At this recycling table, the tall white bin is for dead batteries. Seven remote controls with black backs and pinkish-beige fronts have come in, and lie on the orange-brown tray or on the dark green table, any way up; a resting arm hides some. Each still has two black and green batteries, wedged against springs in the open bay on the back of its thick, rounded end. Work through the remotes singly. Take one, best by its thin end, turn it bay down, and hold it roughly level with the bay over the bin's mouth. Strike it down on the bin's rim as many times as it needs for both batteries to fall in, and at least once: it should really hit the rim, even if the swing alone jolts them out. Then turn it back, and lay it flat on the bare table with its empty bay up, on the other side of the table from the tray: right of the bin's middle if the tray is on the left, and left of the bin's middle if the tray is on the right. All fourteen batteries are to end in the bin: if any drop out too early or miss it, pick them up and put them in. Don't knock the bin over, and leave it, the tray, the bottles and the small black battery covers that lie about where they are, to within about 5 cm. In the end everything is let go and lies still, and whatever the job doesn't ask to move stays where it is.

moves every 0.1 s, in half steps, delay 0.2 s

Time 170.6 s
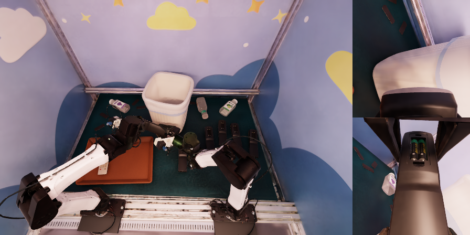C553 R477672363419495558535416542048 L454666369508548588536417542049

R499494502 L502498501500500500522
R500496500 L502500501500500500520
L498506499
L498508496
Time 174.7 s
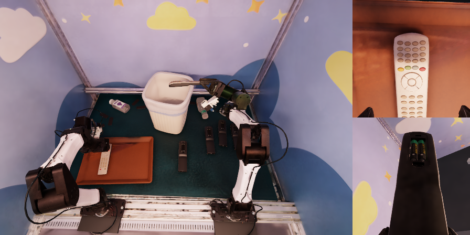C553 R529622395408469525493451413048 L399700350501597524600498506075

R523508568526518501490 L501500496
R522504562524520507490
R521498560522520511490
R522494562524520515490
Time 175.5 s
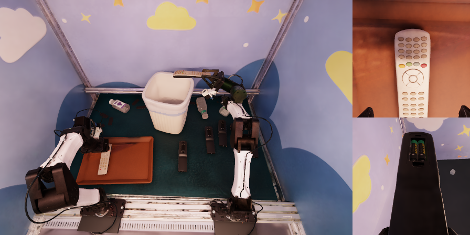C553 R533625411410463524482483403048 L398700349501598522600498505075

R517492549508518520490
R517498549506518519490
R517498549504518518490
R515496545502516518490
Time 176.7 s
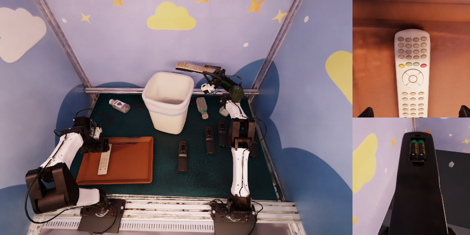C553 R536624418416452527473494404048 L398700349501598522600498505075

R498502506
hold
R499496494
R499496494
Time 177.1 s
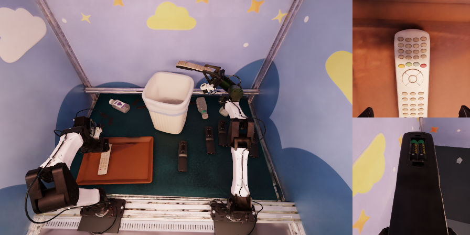C553 R536625421418451531471488405048 L398700349501598522600498505075

R499496494
R499496494
R499496494
R499498494
R501498496
R501498496
hold
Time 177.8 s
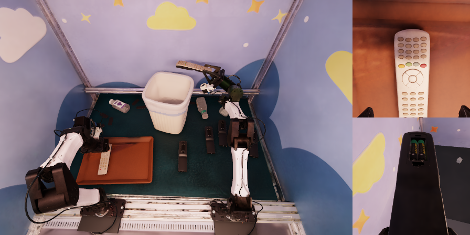C553 R536625421418451530471489405048 L398700349501598522600498505075

hold
hold
hold
R497508500496496492490
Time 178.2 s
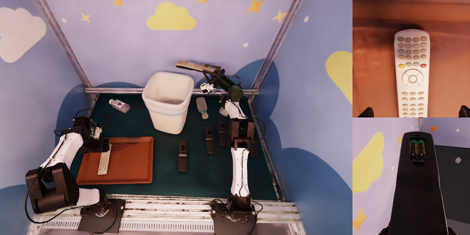C553 R536624421418450530471490405048 L398700349501598522600498505075

R494516498492492487490
R484544501489484475490
R475574504485480462490
R470600508481476454490
R469618512476474451490
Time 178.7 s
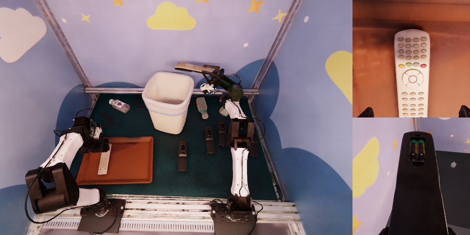C553 R534625419414456526475493403048 L398700349501598522600498505075

R472618512482488477490
R475614511489502505490
R497542505491500499490
R508454489496486475490
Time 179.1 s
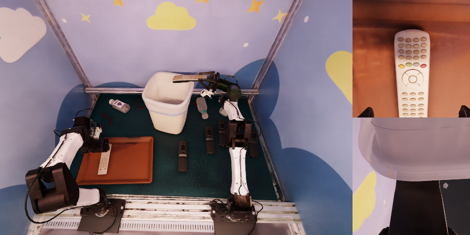C553 R531640421407470521481490402048 L398700350501598522600498505075

R516428492494490481490
R527422497491504509490
R532452513482516532490
R530440514491522543490
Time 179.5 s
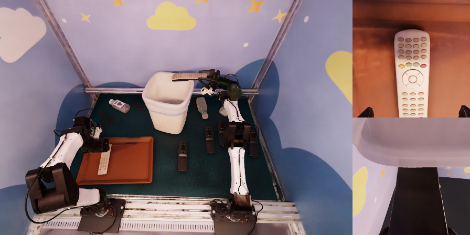C553 R531633418405472517483498401048 L398700350501598522600498505075

R513454499502512521490
R498472489510500497490
R483504483507488476490
R475540487501480461490
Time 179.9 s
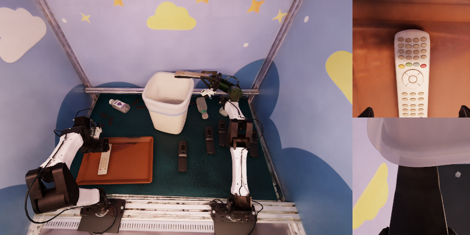C553 R534636422410465527478483404048 L398700350501598522600498505075

R472588502496492482490
R473624517490504507490
R491562513486498500490
R509448494498490482490
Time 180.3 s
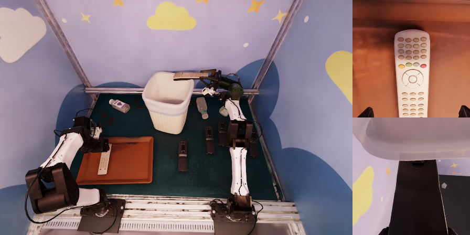C553 R532638420406472520482490402048 L398700350501598522600498505075

R518412488500492486490
R528416495495506511490
R532460518482516532490
R527458517490522545490
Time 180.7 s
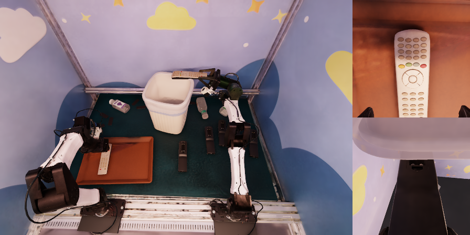C553 R531632418405472517483498401048 L398700350501598522600498505075

R520440500506520536490
R516424484517516524490
R509422477520510514490
R503434478516506509490
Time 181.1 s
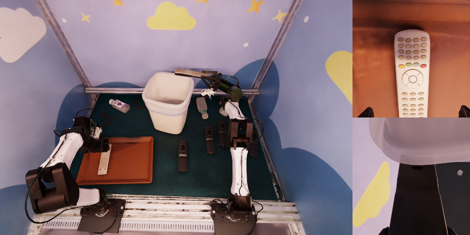C553 R535635423412462528477481404048 L398700350501598522600498505075

R501448481511506505490
R499454484509504504490
R499460484508504503490
R498472489506502502490
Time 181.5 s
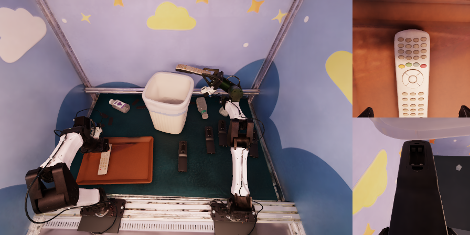C553 R536630422414458529475485404048 L398700350501598522600498505075

R500490497
R499506504
R500514507
R500514507
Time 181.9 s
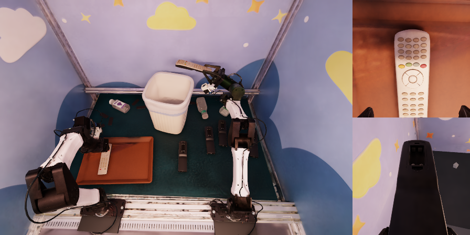C553 R536624420415455528474489404048 L398700350501598522600498505075

R500514507
R500512507
R499512504
R499512504
R499512504
R499512504
R499512504
R499512504
R499510504
R499510504
R499510504
R499510504
R499510504
R499508504
R499504502
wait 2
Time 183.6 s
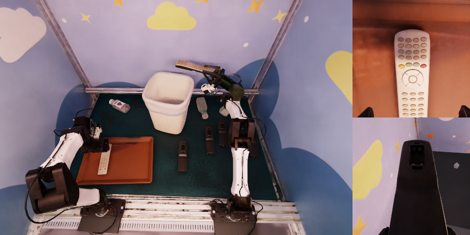C553 R536625420415456529474488404048 L398700350501598522600498505075

hold
R506500499494500505490
R513502499487500508490
R525502496474502519490
R537484487470504528490
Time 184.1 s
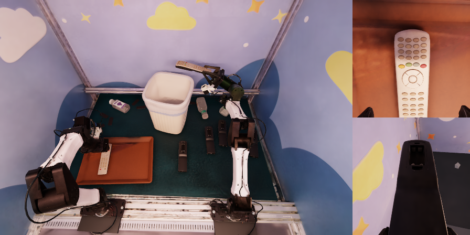C553 R536628421415456530474486405048 L398700350501598522600498505075

R544456470472508536490
R549424456479510539490
R552412448484514543490
R554414448483514544490
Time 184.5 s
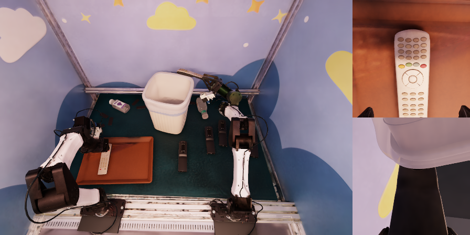C553 R538640424420458542476458412048 L398700350501598522600498505075

R556430449482516546490
R555442451479514546490
R553448450481516548490
R553448447482516549490
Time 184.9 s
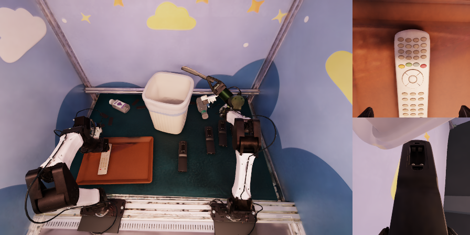C553 R543637419431453555480439423048 L398700350501598522600498505075

R551446443484516550490
R547446440485516548490
R546452439487516550490
R541456439487516550490
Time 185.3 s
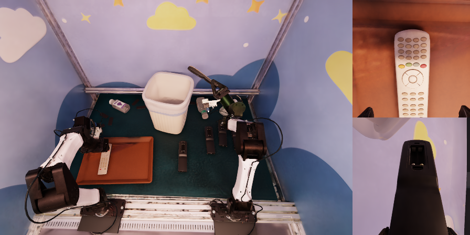C553 R549640414447453570489422439048 L398700350501598522600498505075

R536466440484516550490
R533474440484516550490
R531478439483516552490
R531484439483516552490
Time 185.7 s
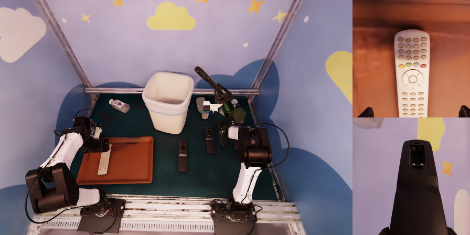C553 R554643408464456582501412453048 L398700350501598522600498505075

R529490439483516552490
R527496441484518550490
R525502441483518552490
R522508442483518552490
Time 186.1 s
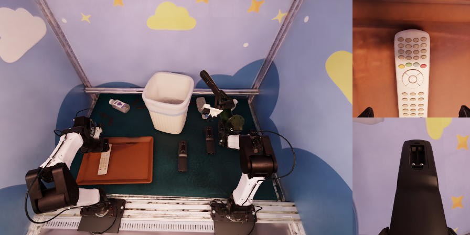C553 R556648400481465592517407468048 L398700350501598522600498505075

R517512441484516553490
R515516442484516553490
R509522443484516553490
R506524443483516554490
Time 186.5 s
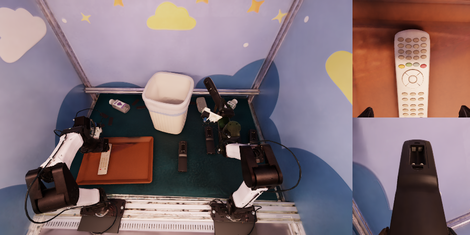C553 R557657393496478598534408481048 L398700350501598522600498505075

R501526444483516554490
R498530447485516556490
R492534450484514557490
R488540452484514557490
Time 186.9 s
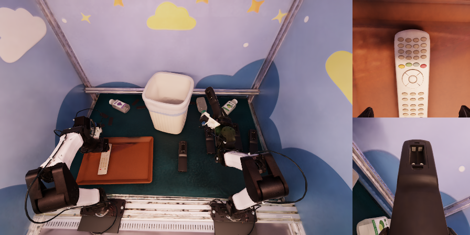C553 R556667385507495600552415493048 L398700350501598522600498505075

R484540454484512560490
R479538458486512561490
R475538460487512562490
R470538463489512563490
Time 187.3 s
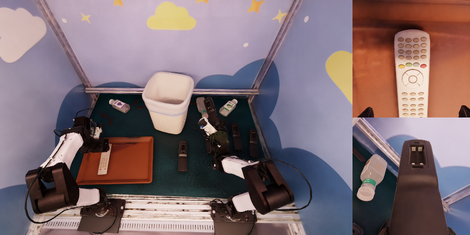C553 R552678378512513598569428502048 L398700350501598522600498505075

R468538465490514566490
R466536468490514566490
R463538469490516566490
R461540472490516566490
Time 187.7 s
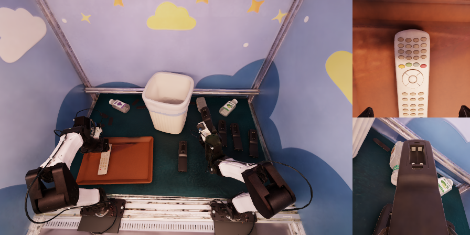C553 R546689372511529595584447506048 L398700350501598522600498505075

R460548474490518566490
R461556475486520564490
R464560479488520558490
R467560481490520555490
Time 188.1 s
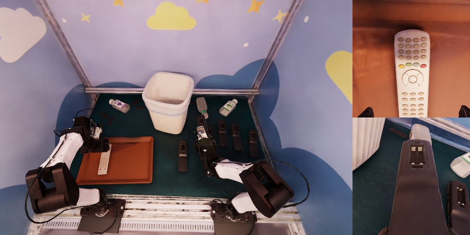C553 R540699366508542591595470505048 L398700350501598522600498505075

R477556488496518546506
R485546494502516538500
R489520502510512531500
R489512509513508524500
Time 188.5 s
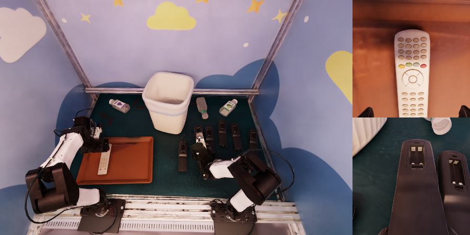C553 R536713362507553585599487500048 L398700350501598522600498505075

R492516504510504517500
R493520503506502512500
R496520499503500510500
R497520498501500508500
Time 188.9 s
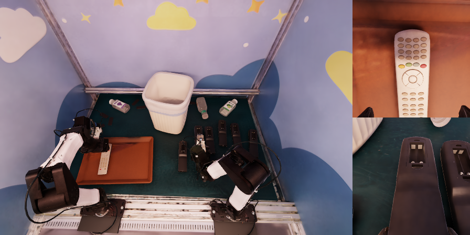C553 R535716363506550586600495495049 L398700350501598522600498505075

R498522496500498507500
R499524494498498506500
R497520493498498506500
R499522492497498505500
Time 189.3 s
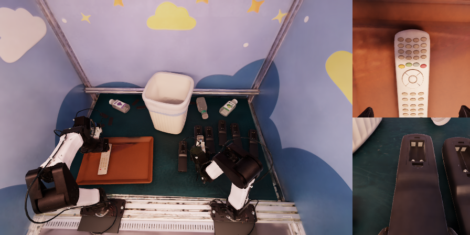C553 R534719363506548587600497494049 L398700350501598522600498505075

R499524492497498505500
R499522492497498505500
R500518490495496504500
R500514490495496504500
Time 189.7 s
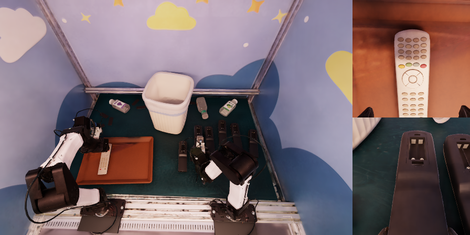C553 R534720364506548588600498494049 L398700350501598522600498505075

R500512490495496504500
R499512492495496504500
R499512492495496504500
R499510492495498504500
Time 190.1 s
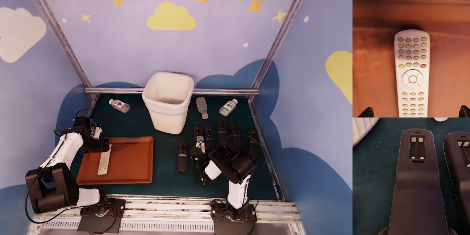C553 R534721363506548588600498494048 L398700350501598522600498505075

R499508494
R498508496
R500506497
R500506497
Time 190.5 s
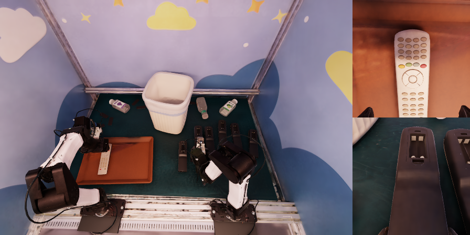C553 R534722363506548587600499494048 L398700350501598522600498505075

R500504497
R498504499
hold
hold
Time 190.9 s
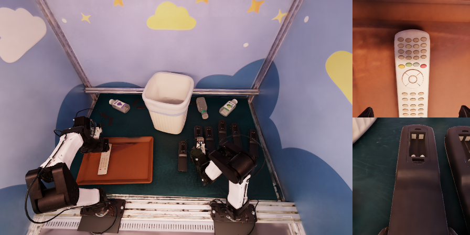C553 R534722362505549587600499495048 L398700350501598522600498505075

R498496499498498499514 L498526506
R498492499498498499514 L496550512
R496478499500498500510 L497578515500502500500
R492464501 L498596513
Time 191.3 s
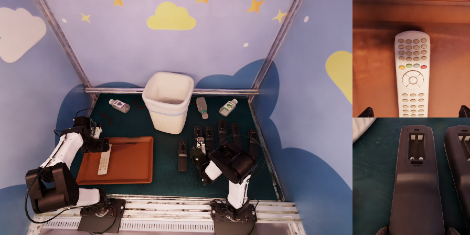C553 R535722362505549587600500494057 L398701350501597523600498505075

R493464503 L498572513
R482438504506494512500 L497558518
R470412508511492525500 L498550520506502502500
R457390506514488539500 L500548514
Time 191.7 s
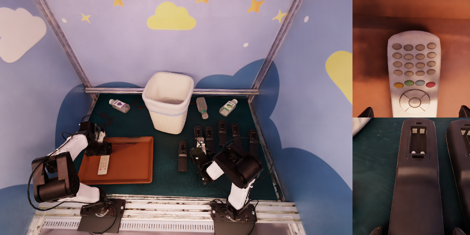C553 R534722360503555584600499497062 L398714351502598520600497505075

R449390503515486548500 L501544506
R447404494510482551500 L500526503
R447416489507480552500 L502516501
R446416486506480553508 L502512497500500500460
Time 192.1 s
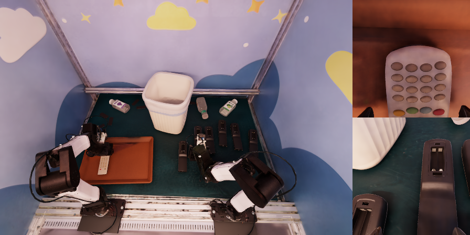C553 R528710359487552584599516506062 L397719354501598522600498505075

R444414485507480556508 L503514492497500500460
R446408483508480557509 L504512488496500499460
R447402482508478557505 L502512484494500501460
R450396481510478559506 L503510482494500501460
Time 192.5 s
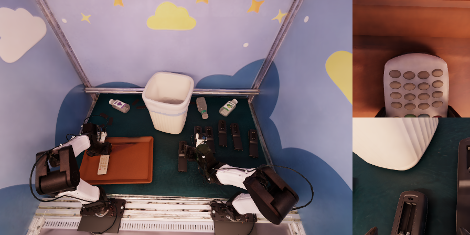C553 R520703355464549579590539516071 L397719355501597524600498505049

R450388481510478559500 L501508481494500501460
R450384481509478560500 L504500481
R450376481510480561500 L504492481
R451370482510480561500 L510474480498500496490
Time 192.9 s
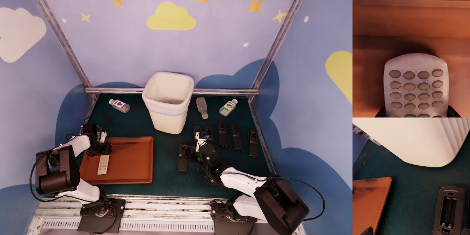C553 R512694350444541572575561524078 L397719355501597524600498505049

R452362485513482564500 L514456480500500493490
R452354488514480566500 L530436492513498482490
R450348487517480569500 L549424503523496472490
R448342483517478569500 L564424514531494463490
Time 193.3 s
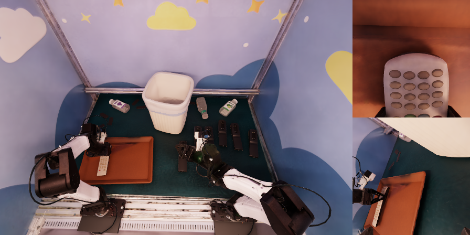C553 R506686345429530563556579525078 L398717353503597523600496505049

R445340480517476569500 L573432515533492457490
R439344479517474566500 L578444514531494453490
R455362490519482553500 L563468508521496464490
R454360489519482553500 L565466512522498462490
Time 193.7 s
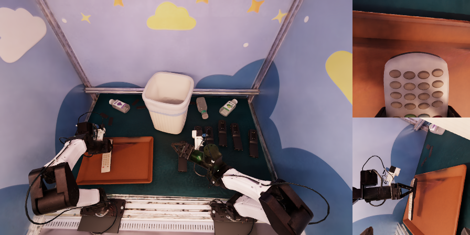C553 R498676341416513553531592526078 L405707354515592537598481507049

R472376495520490544500 L569458517529498459490
R481392499522496535500 L578446519535498454490
R495406504525502527500 L584434520539500449490
R500412507525504523500 L584428523540500447490
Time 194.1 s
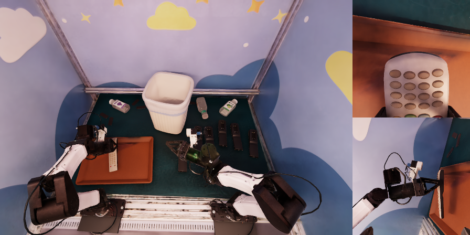C553 R491669339411502545514596524078 L414704354529584546593464507049

R500418507524504522500 L583422522540500447490
R500420507523504519500 L584416520540498447490
R501428506522506518500 L581408521540498447490
R503446502518504513500 L578400519540498447490
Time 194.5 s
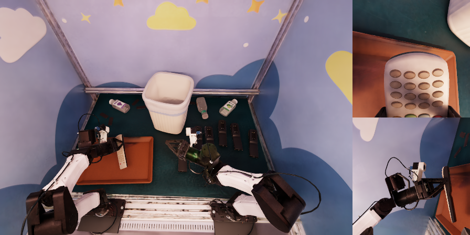C553 R490665339410497544510596526078 L425698356545568558582443503049

R504466501513504509500 L572396520538496446490
R506478502508504506500 L570392518538496446490
R505486503505504503500 L570390516537496445490
R503492502 L567386513538496444490
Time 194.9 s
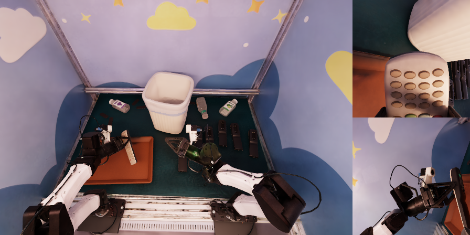C553 R490659339411489544504595532078 L436689357556548567567426496049

L561384511536496442490
L556378511536496442490
L553374508535496441490
R498504499 L551372507535498441490
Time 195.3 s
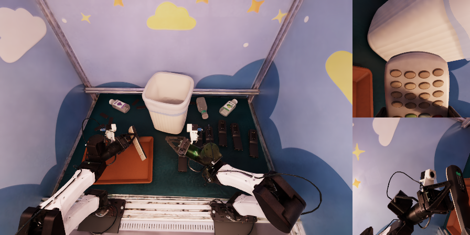C553 R490657340412487545503594534078 L448680357565526571547413488049

R498506499 L546380504533498443490
R498506499 L536388501530496448490
R498506499 L527394497528496454490
R498506499 L511410498526496464490
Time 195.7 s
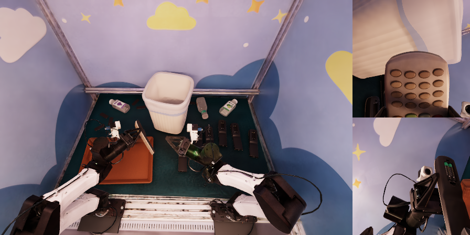C553 R491657340412486545503594534078 L458669358570505571526405481049

R498506499 L507420497523496467490
R500506500 L508428496523496472490
R500504500 L513432492521498473490
R500504500 L509434491520498475490
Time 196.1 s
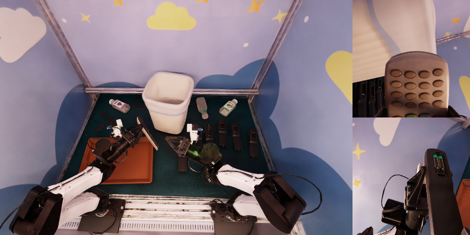C553 R490657339412487545503594535078 L462662359569491572513404476049

L505434493519498477490
L505436493519498477490
L506436492521498478490
L506436492520498480490
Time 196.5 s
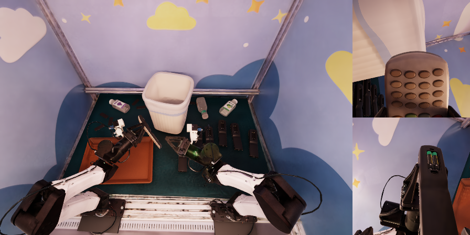C553 R490657340412487545504594534078 L464660358568485572506404474049

L501438491518498481490
L497440493519498484490
L496444495518498486490
L497448493517500487490
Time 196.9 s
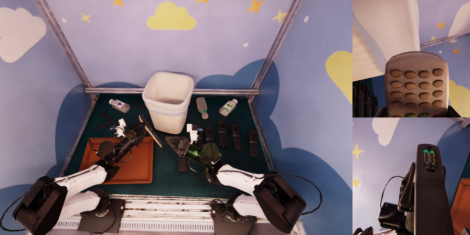C553 R490657340412487545504594534078 L466658358567481572502404473049

L497450493515500489490
L497450493515500489490
L499454494514500490490
L499460494513500492490
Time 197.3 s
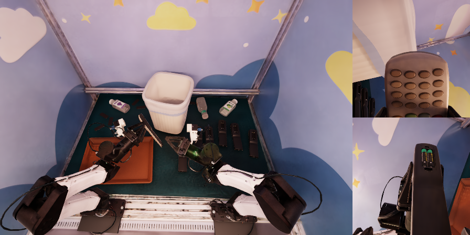C553 R490657340412487545504594534078 L465657358566479572500404472049

L499474494509500494490
L498488496
hold
hold
